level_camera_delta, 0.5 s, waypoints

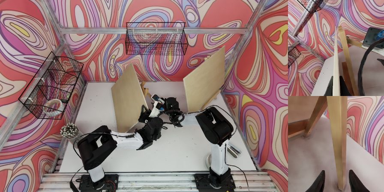R 68 783 594, -57 31 76, 67 -35 65, 42. L -5 668 466, -29 4 96, 73 65 20, 8. Camera 879, -1 77 64, 100 1 0

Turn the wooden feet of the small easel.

R500500500500500500501 L437404471509498464492
